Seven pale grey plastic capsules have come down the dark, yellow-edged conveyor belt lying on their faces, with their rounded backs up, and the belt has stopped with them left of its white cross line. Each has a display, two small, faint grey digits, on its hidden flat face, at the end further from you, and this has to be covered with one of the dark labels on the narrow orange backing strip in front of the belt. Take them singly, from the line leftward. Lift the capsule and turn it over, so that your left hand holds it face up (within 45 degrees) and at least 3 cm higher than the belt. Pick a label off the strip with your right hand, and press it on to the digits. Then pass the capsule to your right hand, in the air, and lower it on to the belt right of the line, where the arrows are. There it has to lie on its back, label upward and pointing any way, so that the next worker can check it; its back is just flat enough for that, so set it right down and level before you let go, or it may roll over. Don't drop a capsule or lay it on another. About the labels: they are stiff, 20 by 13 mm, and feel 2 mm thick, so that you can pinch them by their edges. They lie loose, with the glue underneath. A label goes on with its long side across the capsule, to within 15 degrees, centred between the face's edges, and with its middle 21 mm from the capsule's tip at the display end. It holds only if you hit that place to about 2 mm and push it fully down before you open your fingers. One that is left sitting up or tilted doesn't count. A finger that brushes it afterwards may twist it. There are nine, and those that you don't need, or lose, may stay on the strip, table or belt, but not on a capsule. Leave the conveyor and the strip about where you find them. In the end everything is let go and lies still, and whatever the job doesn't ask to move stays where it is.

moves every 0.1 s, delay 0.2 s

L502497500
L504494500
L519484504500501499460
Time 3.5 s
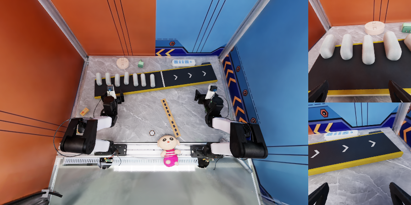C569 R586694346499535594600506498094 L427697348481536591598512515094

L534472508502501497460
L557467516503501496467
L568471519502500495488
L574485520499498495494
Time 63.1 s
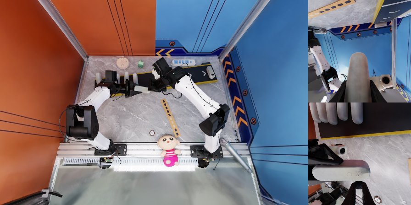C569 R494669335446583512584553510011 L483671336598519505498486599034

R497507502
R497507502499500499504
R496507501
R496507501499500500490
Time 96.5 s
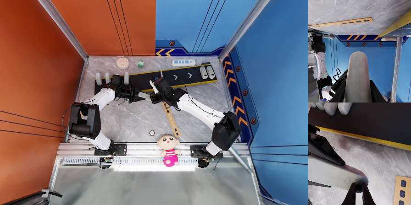C569 R497684330449580532582534546010 L488682329596529498501501600034

L484459525518498488490
R504506498498500498490 L484459524517498488490
R510515492495501495490 L488464520516498491490
R517528483490501490504 L496475511512500495490
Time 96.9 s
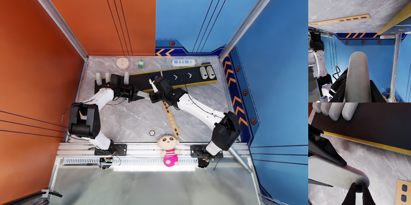C569 R494679334444574538580536549010 L484678333597523502499497600034

R522538477487500487500 L500485505508501497490
R525542474485500485500 L502490502504501498490
R525544472484500485490 L502491500503502498490
R526545471483500485490 L502493499502502498490
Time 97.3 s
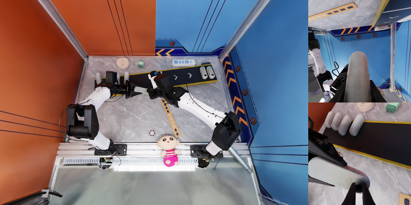C569 R492675337441568543578537550010 L483674336598521506497488599034

R525546470483500484504 L502494498
R525548469482500484500 L502496497
R525549468482499484500 L502497496
R525549468482499484490 L502497497
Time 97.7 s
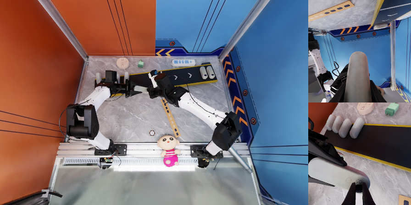C569 R492673338440567544578537550010 L483673337598520506497486599034

R527546468482499484490 L502497497
R529542468482499484504 L502497497
R534532468482499484500 L502498497
R538523468482499483500 L501500497
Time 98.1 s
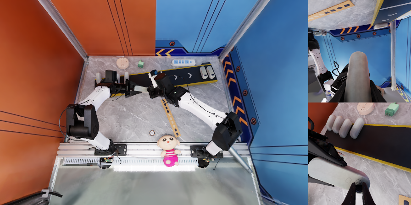C569 R492673338440567544578537550010 L483672337598520506497485599034

R542521467482499483490 L501502498
R545520468483500484490 L499506500499498502490
R557524464483501483504 L498511502498497504490
R568525460482502482500 L496515505497496505490
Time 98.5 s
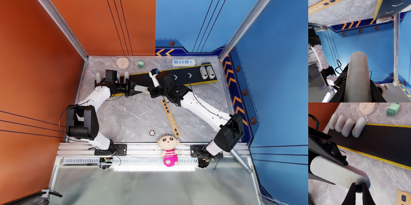C569 R494668335439568541577538551010 L484668335599514501501483599034

R581534449478503475500 L493520507496494507490
R592543441474505468490 L490523511495492508490
R599557434468506459490 L484527517495489511490
R606570425462508451504 L480531522495486512490
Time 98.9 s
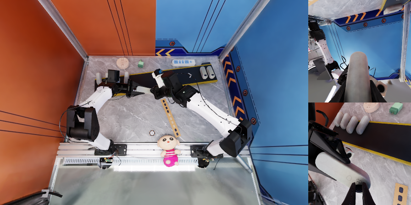C569 R499663330436568536574539555010 L489663330599507492510481598034

R613585417456510443500 L477533526495484514490
R621598405450511435500 L475533528496483514490
R629614394443511426490 L475533528496483514490
R637631383437512418490 L475533528496483514490
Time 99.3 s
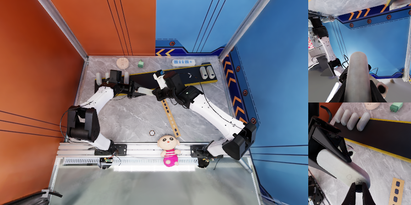C569 R500663328437569535573538556010 L490663329599506490511482598034

R637631383437512418504 L475533528496483514490
R637631383437512418500 L475533528497483514490
R637631383437512418500 L475533528497483514490
R637631383437512418490 L475533528497483514490
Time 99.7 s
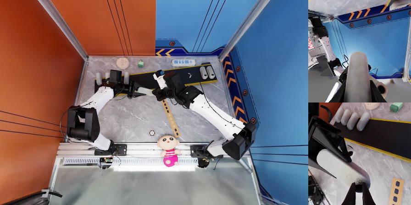C569 R500663328437569535573538556010 L490663329599506490511482598034

R636631383437512418490 L474533528497483514490
R636631383437512418504 L474533528497483514490
R637631383437512418500 L474533528497483514490
R636631383437512418500 L474533528497483514490
